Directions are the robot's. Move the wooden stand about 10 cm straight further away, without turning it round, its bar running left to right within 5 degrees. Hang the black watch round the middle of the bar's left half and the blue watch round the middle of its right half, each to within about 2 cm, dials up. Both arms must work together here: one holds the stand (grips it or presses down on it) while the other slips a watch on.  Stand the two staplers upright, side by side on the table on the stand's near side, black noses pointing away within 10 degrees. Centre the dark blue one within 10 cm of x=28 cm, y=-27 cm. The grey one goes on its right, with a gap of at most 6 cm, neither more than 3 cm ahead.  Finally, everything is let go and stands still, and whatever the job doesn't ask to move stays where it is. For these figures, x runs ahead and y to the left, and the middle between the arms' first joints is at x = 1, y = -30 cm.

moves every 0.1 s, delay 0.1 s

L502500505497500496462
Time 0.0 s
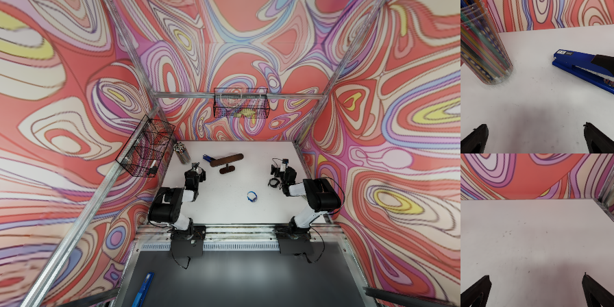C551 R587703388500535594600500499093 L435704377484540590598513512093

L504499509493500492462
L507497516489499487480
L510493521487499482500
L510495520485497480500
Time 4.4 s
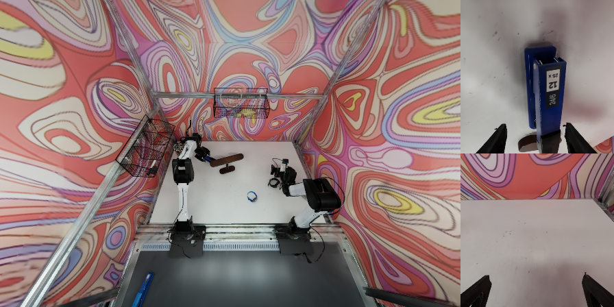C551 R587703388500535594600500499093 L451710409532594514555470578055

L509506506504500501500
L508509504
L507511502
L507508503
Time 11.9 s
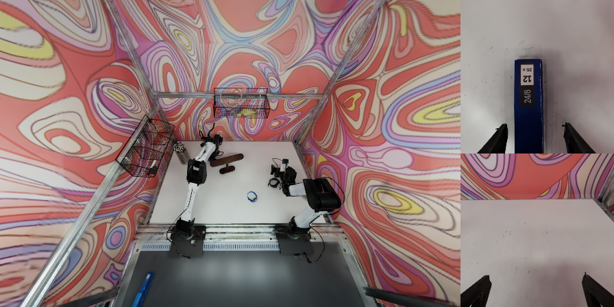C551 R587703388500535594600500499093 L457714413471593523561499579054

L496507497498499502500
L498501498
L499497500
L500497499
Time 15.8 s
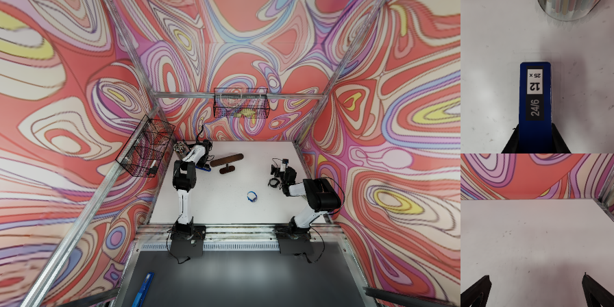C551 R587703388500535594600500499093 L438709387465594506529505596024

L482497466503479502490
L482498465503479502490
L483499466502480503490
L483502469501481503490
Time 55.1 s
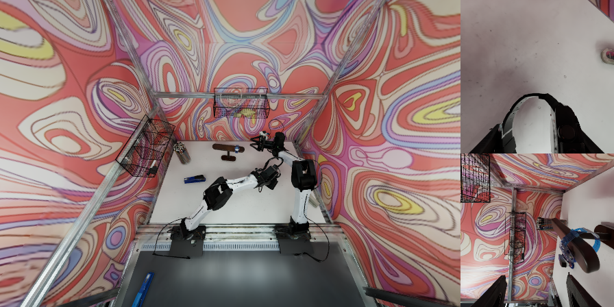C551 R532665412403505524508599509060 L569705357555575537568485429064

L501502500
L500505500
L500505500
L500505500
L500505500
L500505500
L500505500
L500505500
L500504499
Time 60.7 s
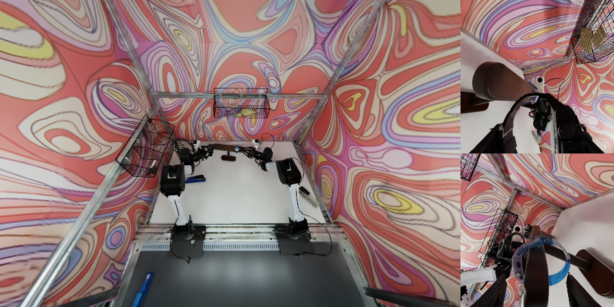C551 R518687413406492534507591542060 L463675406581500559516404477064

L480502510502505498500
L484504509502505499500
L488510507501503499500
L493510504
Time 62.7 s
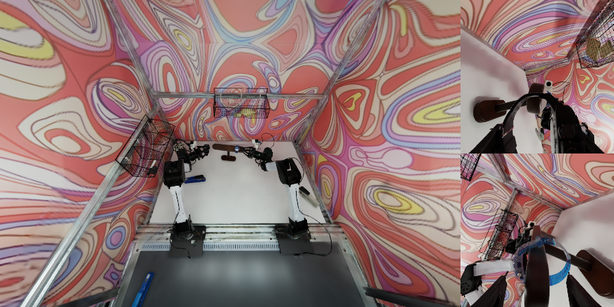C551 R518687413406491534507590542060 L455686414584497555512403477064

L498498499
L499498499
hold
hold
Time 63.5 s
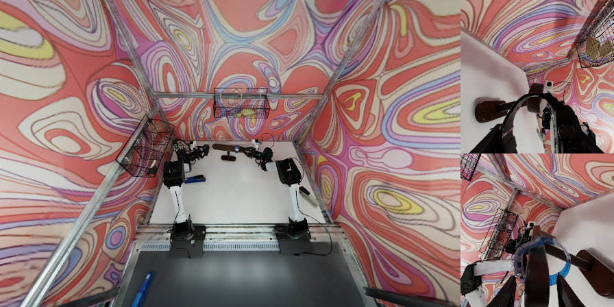C551 R518687413406491533507590542031 L454686414583497555513404476064

R499499500500500500489 L501497500
R500499501500500500490 L501497500
R500499502500501500491 L501497500
R500499502500501500491 L501497500
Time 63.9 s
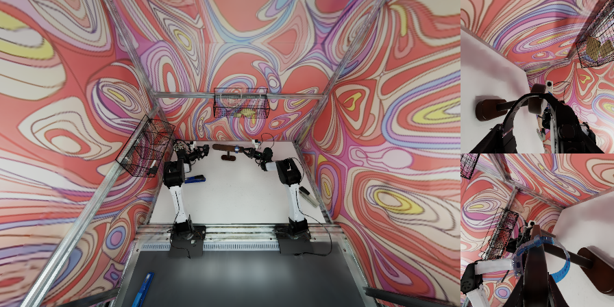C551 R518687412406492532506591542020 L454687414583497555513404476064

R500498501500499500490 L501497500
R501495502500497500490 L500497500
R500495501500495500490 L500497500
R500496501500493500490 L500497500
R501496500500491500490 L500498500
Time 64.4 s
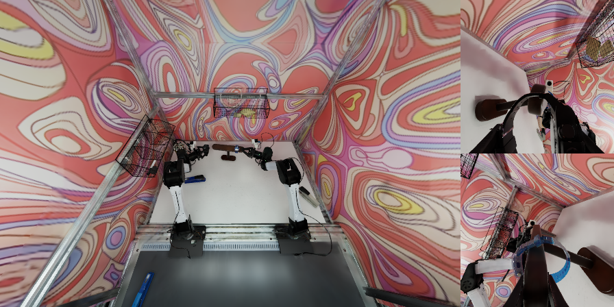C551 R517686413405492531506591542020 L454687414583497555513404476064

R501496499500490500490 L500498500
R501497498500490500490
R501497497499490500490
R501499496499491500490
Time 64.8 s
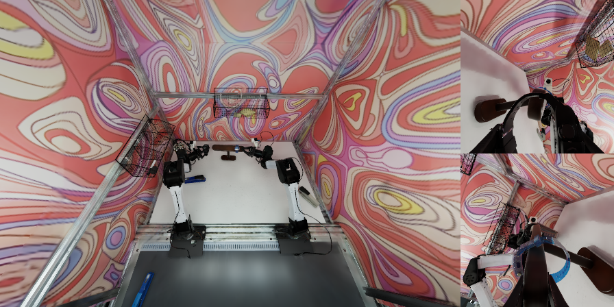C551 R518686414404492525503590543020 L454686414583497555513404475064

R500501495499492500490
R500500495499494500490
R500500494499495500490
R499500494499495500490
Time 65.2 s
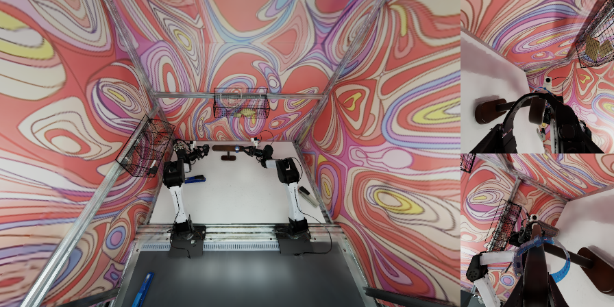C551 R518686414403492522502590543020 L454686414583497555513404475064

R499500494499495500490
R499500495499496500490
R499500496500496500490
R500500497
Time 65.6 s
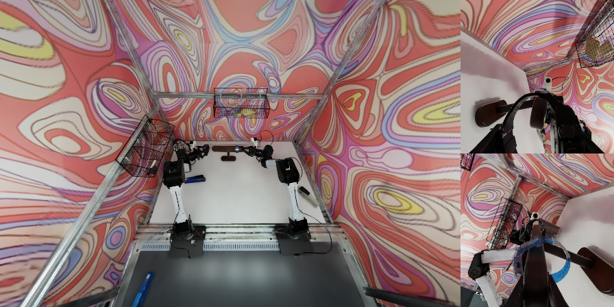C551 R518686414402492519501591542020 L454686414583497555513404475064

R500500498
hold
hold
hold
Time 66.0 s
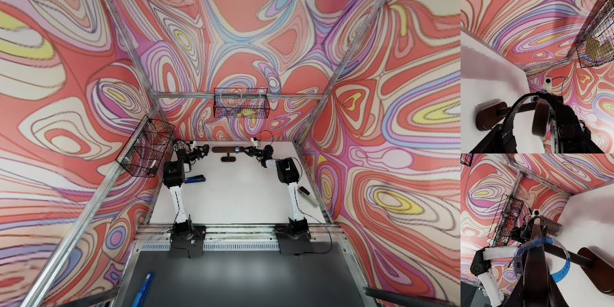C551 R518686413402492517500590543020 L454686414583497555513404475064

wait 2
L508498500
L515496499500499499500
L521496499
L526498499
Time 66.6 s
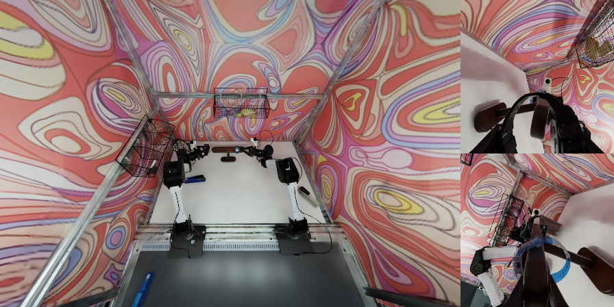C551 R518686413402492517499590543020 L456685414583497555513404475064

L528500501
L525501502
L525502503500496499500
L525502503500494498500
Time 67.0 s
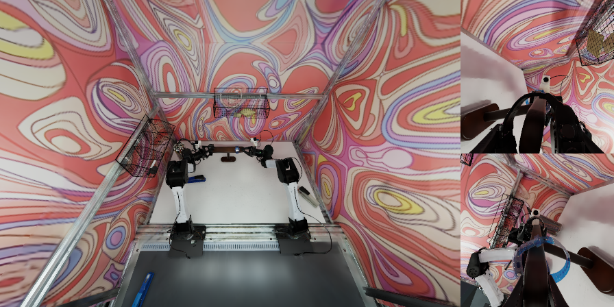C551 R518686413402492517499590543020 L465685413584496554512404476064

L518501502501495498500
L516499502502495497500
L513498503502495497500
L511499503501495497500
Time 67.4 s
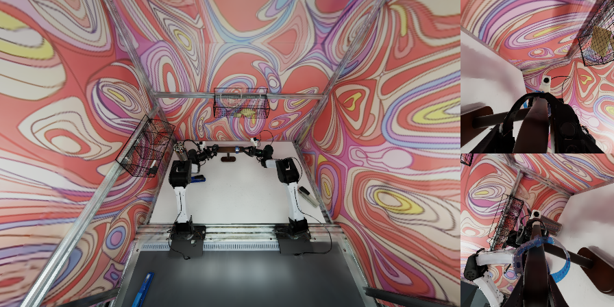C551 R518686413402492517499591543020 L473685413583495556511403476064

L509501503500495497500
L510502502501496497500
L510502502501497497500
L507502502501498498500
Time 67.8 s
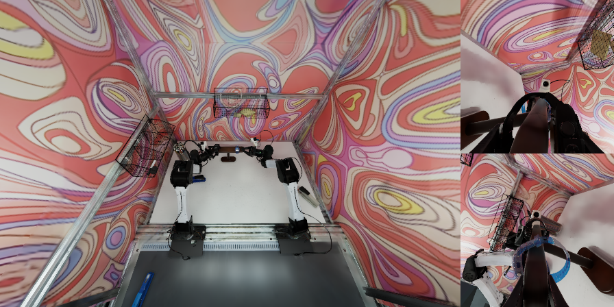C551 R518686413402492517500591543020 L476685414580494559510403477064

L507504502501498498500
L509504502501498498500
L511505502501499497500
L510505501
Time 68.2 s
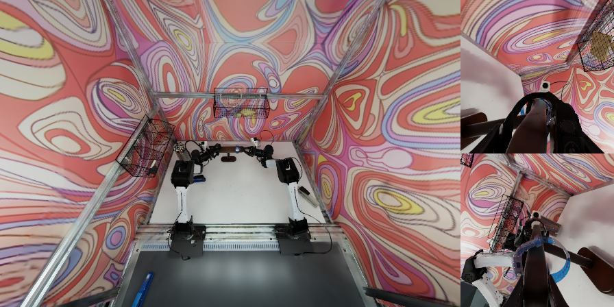C551 R518686413402492517500590543020 L477685415579494560510403477064

L507505501
L505506501
L504506501
L504506501
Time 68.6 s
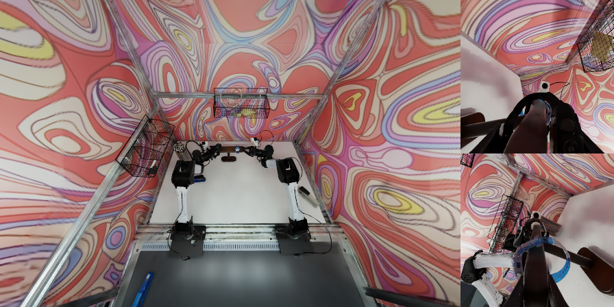C551 R519686413402492517500590543020 L478684415579493561509403478064

L504505501
L504505501
L501504502
L498504503
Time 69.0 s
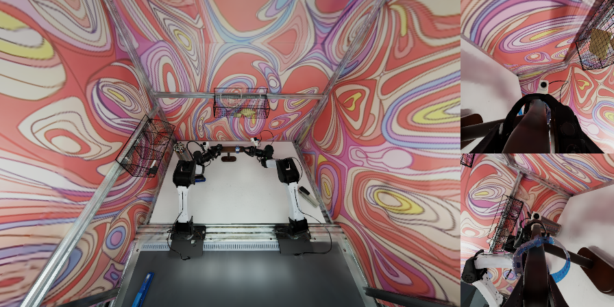C551 R519686413402492517500590543020 L480685414580491560508403475064

L497504503
L498503502
L499503501
L499503500
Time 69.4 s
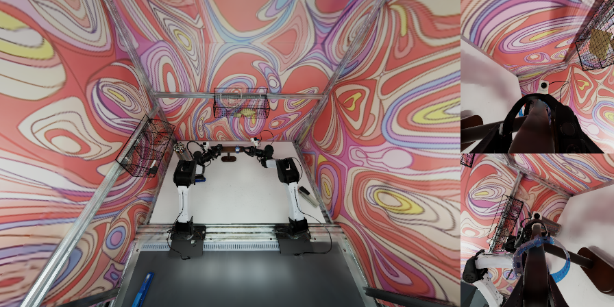C551 R519686413402492517500590543020 L480685415579490560507403475064

L499503500
L500503500
L500502500
L500502500
L500502500
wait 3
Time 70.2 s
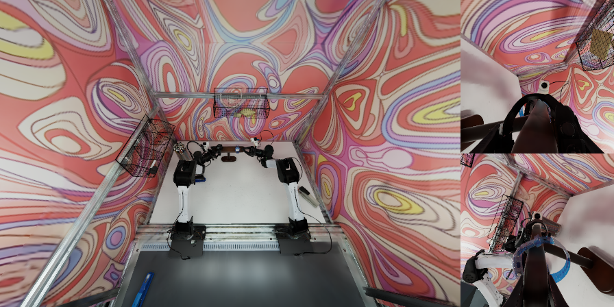C551 R519686413402492517500590543020 L480685415579491560507403476064

L500501500499500500528
L500501500499500500528
L500500500500500500516
hold
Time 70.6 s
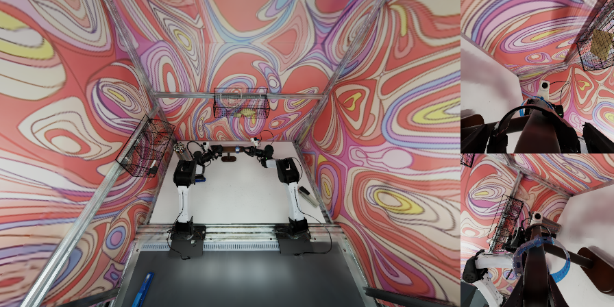C551 R519686413402492517500590543020 L480686415579491560507403476091

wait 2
L489500496500497500500
L477500492500495500500
L464499488500492500500
L454493485502490500500
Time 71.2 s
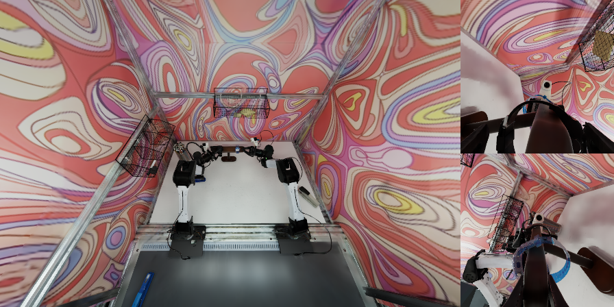C551 R519686413402492517500590543020 L477688414578493562508403479092

L452484484504489500500
L466482488505492501500
R500500500499500500540 L471480484506491503463
R500500500499500500540 L471480479508490506463
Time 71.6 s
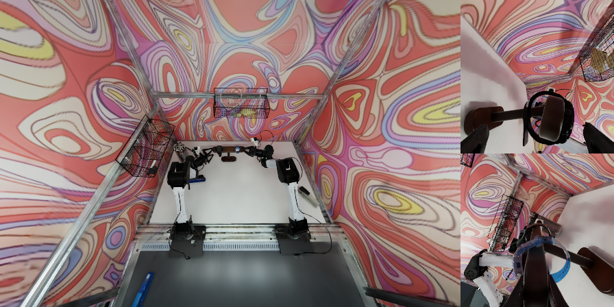C551 R519686413402492517500590543027 L463690411571495570510402483083

R500500500499501500536 L470482477508490507480
R500499500499501500512 L476482474509489514500
R500498501500501500506 L485485470510488520500
R511494501501503501500 L494488464508490525500
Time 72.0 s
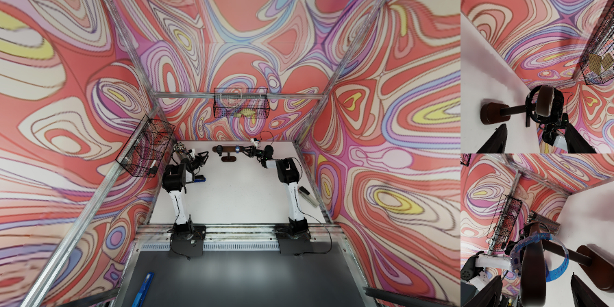C551 R519688413402492517500591542069 L455689403564499577519403483055

R523493500501505501500 L495492465507490528500
R535491496502509500486 L495499471505492527500
R546482496504512500486 L496505475502494526500
R547470496509513500492 L497509479500496524500
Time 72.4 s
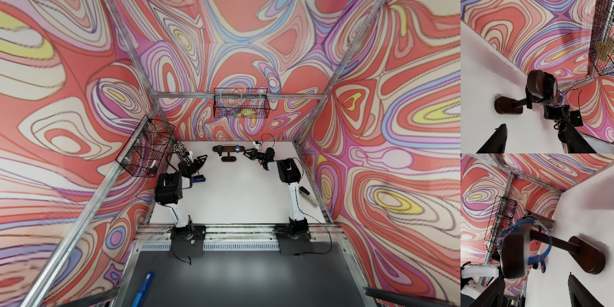C551 R524694411402496521503594534060 L454685393556507583542412479055

R543466491514516497500 L497511478498497525500
R538471484515519494500 L497511476498498526500
R526477486513516494500 L497510480498499521500
R526481488513517491500 L496512480497500522500
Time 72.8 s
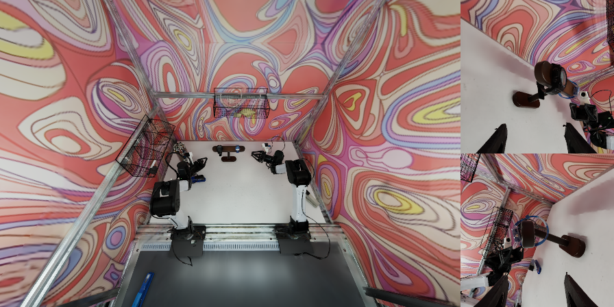C551 R538691406407499536513592536056 L452685388550519585562424481055

R531487488511519489500 L495515480496500525500
R527491490508516490500 L497513482496501520500
R530489490509516488500 L496511483496502522500
R532491488508517485500 L494513484495503524500
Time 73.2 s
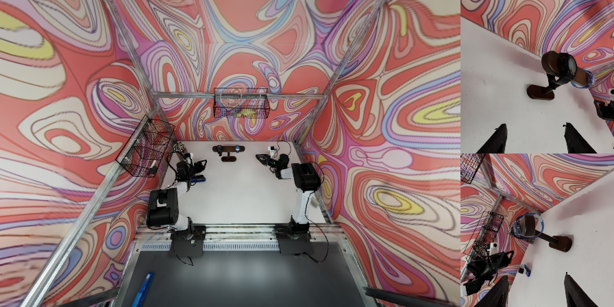C551 R545690400413505550527588539056 L451687384544530584576437483055

R537495480506518481500 L492511485495505527500
R540495479505518478500 L491505488496507529500
R540497480504517476500 L491503489496508530500
R539502479501516475500 L491505487495509530500
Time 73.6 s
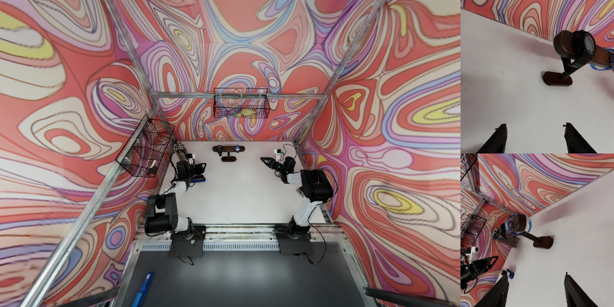C551 R556689393425517564548580536056 L448691381538545580588455483055

R539507478498514474500 L491507485493511529500
R539510476496512473500 L491507485492513528500
R539511474494510472500 L491506486492514528500
R538513472492508472500 L491506485492515527500
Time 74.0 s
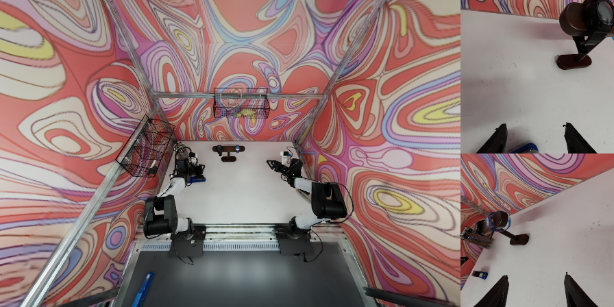C551 R567689386441533573571565528056 L445692379532560574595479477055

R537515471490506472500 L491509484491516526500
R537516469488505472500 L492510484490517525500
R537514469487503472500 L492512484489519524500
R536508471487501473500 L493512484488520523500
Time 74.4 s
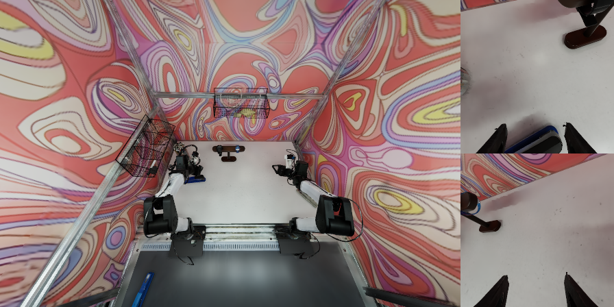C551 R578693377458554573587545517056 L442693377525572565593500464055

R536502473487499473500 L492511483487520522500
R536501473487497474500 L493510483487521521500
R535501471486496475500 L493510482487522520500
R535502470484495476500 L493510482487523519500
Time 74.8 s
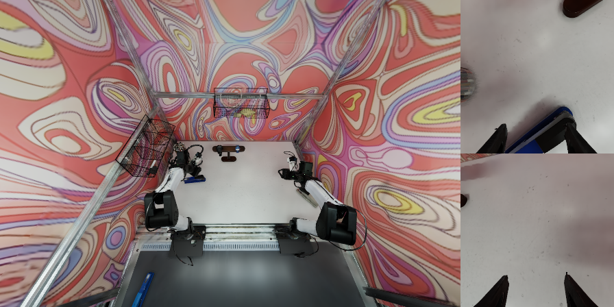C551 R589695369474572564596523513056 L439695375519583553584514447055

R533501469483493477500 L493510481486523518500
R533499470483491478500 L493509482486524517500
R533500469482490479500 L494508482486525516500
R533503469480489481500 L494508481485525515500
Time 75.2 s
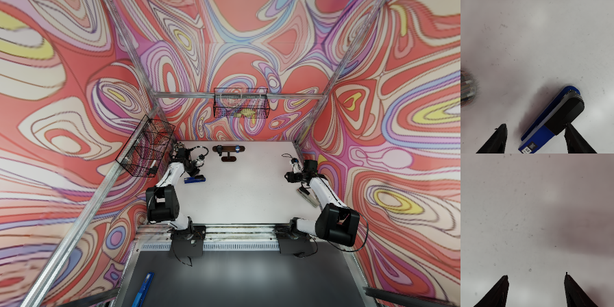C551 R599696361488586550598504517056 L436697373514591540568521429055

R532504469478488483500 L494507481485525514500
R531504468477488484500 L494507480484526513500
R530502468477487486500 L494506480484526512500
R530501468477486488500 L494506479483526511500
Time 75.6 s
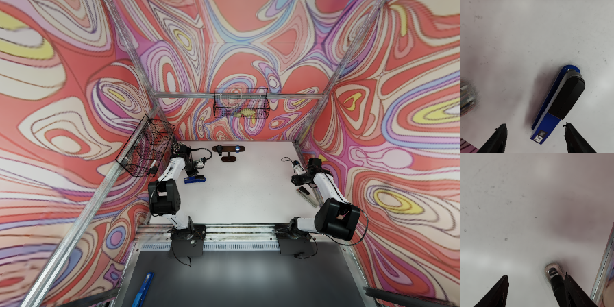C551 R609698354499595531596492528056 L433698371508596526547520414055

R530501468476485490500 L494506479483526510500
R528500469477485491500 L495506479483525508500
R519499475482488494500 L497504481486520506500
R515498478484489496500 L498503482488516504500
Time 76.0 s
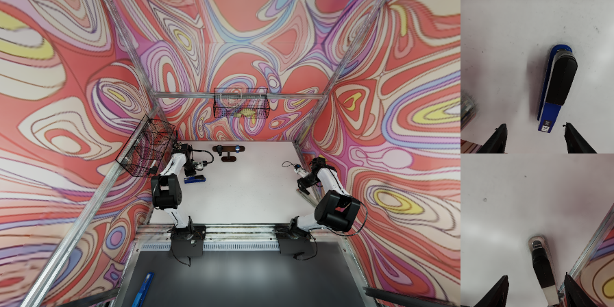C551 R619699346507599510590489543056 L431700370503599514524513404055

R514497480486491498500 L499502483489513502500
R514497483487492498500 L500501485490511502500
R512496484488494499500 L500501486491509501500
R508496487491495499500 L501501486492507501500
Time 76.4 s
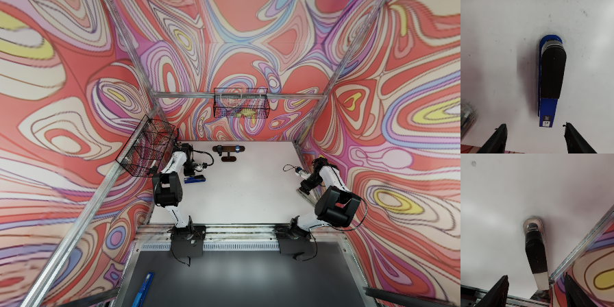C551 R623700342510599499585492552056 L430700368500600507513507401055

R507496488492496500500 L502501487493505500500
R506496488492496500500 L502501488494503500500
R507496489491496500500 L503500489495502499500
R507496489491497500500 L503500489495502499500
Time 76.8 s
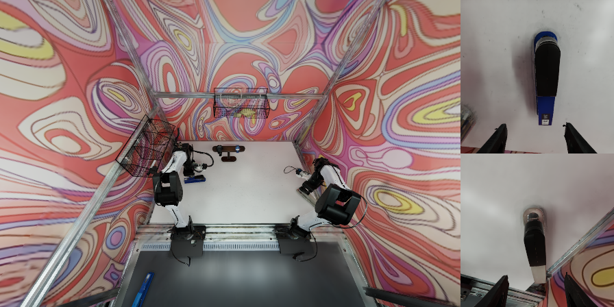C551 R625700340511599493582495557056 L429700368499600505509505401055

R506496489492498500500 L503500491496501499500
R504495491494499501500 L502500494497501499500
R501495492496500501500 L502500497
R500495494497500501500
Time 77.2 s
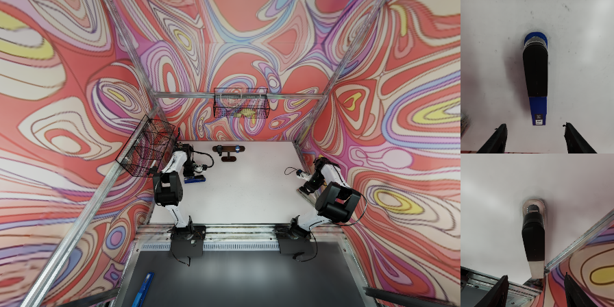C551 R627700339512599488580497559056 L430700365500600501508501400055

R499495494
R499496495
R500496496
R500497497
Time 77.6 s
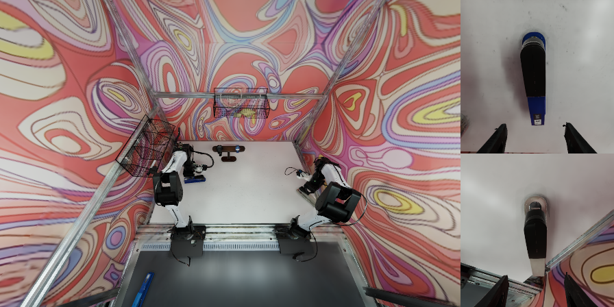C551 R627700338511598487580499560056 L430700365500600501507501400055

R500499498
hold
hold
hold
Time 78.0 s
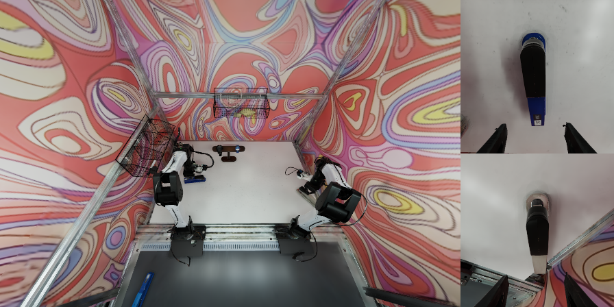C551 R627699337511598486580500560056 L430700365500600501507501400055

hold
R501509502500497500500 L500509500
R501518503500493500500 L500517500501498500500
R502526502501493500500 L501526500
R502530500501494500500 L501530498
R503527500501496499500 L501527500500497500500
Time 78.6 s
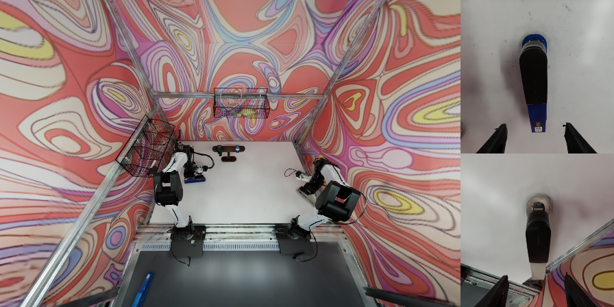C551 R627703337511598485578501563056 L430704365500600501507501400055

R503519503502498499500 L500519501501497500500
R503516503 L500515501501497500500
R502515501 L500514499501497500500
R501516499 L500515498500497500500
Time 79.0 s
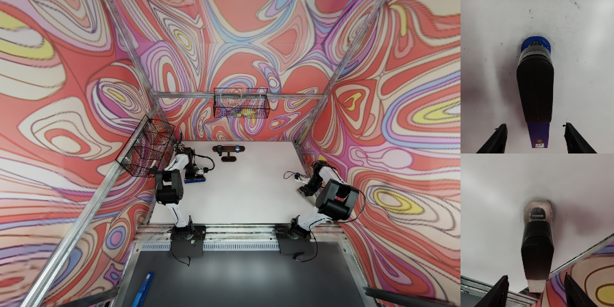C551 R628708337512598486577500564056 L430709366500600502508502400055

R501516498 L501515497499497500500
R501514499 L500514497499497500500
R501514499 L500513496499497500500
R500514499 L500514496
